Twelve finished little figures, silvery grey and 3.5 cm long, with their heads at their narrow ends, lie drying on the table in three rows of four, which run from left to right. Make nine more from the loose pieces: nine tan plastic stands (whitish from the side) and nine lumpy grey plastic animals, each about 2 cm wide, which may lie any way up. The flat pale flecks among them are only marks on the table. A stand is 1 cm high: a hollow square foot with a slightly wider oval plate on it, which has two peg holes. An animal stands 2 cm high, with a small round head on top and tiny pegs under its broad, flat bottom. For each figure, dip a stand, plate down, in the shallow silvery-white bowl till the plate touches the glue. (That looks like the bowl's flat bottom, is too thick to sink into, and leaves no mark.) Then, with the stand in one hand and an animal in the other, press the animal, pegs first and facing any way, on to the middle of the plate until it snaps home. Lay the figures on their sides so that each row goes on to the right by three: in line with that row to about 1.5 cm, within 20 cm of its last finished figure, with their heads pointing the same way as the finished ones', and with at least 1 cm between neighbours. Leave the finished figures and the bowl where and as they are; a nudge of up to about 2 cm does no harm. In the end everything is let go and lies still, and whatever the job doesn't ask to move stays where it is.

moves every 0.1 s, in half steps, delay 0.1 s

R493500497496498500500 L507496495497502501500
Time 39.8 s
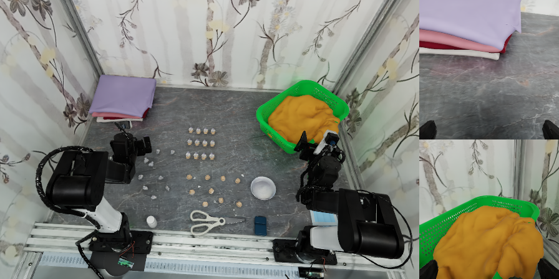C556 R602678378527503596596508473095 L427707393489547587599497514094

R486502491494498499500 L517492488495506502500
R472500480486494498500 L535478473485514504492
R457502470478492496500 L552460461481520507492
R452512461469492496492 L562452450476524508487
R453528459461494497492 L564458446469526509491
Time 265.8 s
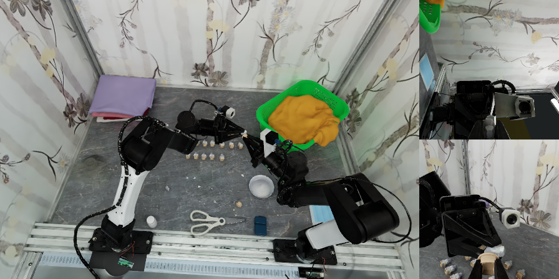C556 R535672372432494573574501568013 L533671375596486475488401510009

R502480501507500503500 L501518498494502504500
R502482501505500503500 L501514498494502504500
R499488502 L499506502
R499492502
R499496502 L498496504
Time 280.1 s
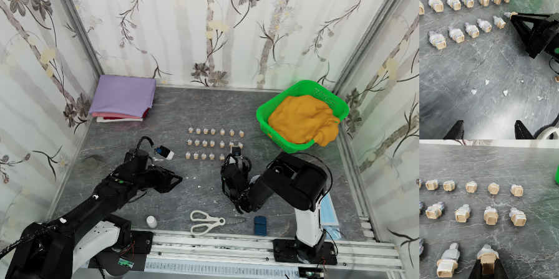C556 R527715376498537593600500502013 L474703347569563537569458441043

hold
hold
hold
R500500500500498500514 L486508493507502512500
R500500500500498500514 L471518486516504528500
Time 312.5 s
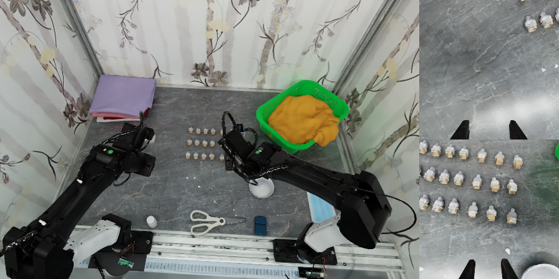C556 R527688361494582557600500509026 L450688352513591540595500470033

hold
hold
hold
hold
hold
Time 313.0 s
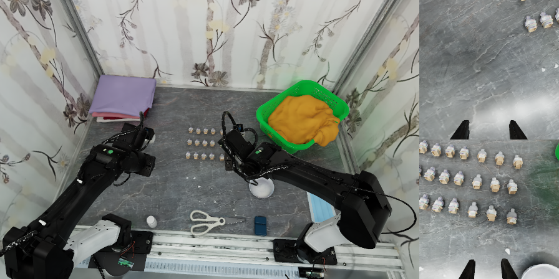C556 R527688361494582557600500510026 L450688352513591540595500470033

done
